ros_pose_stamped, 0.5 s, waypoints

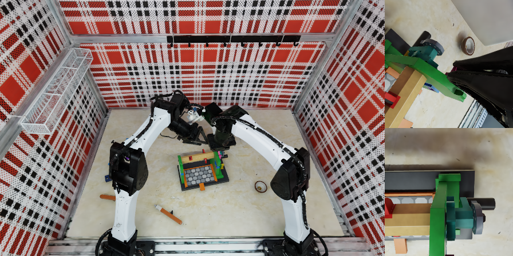R 352 -52 171, 17 3 -99, 19 -98 1, 7. L 362 19 206, -16 -74 -65, -41 -55 73, 42. Camera -121 64 886, 64 -1 -77, -1 -100 0
right_pose: {position: {x: 0.3520, y: -0.0523, z: 0.1715}, orientation: {x: -0.992, y: -0.096, z: -0.085, w: 0.005}}
right_gripper: {position: 0.0068}
left_pose: {position: {x: 0.3623, y: 0.0186, z: 0.2061}, orientation: {x: 0.880, y: -0.226, z: 0.016, w: 0.418}}
left_gripper: {position: 0.0422}

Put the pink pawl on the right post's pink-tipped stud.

right_pose: {position: {x: 0.3523, y: -0.0529, z: 0.1708}, orientation: {x: -0.992, y: -0.097, z: -0.084, w: 0.005}}
right_gripper: {position: 0.0218}
left_gripper: {position: 0.0429}
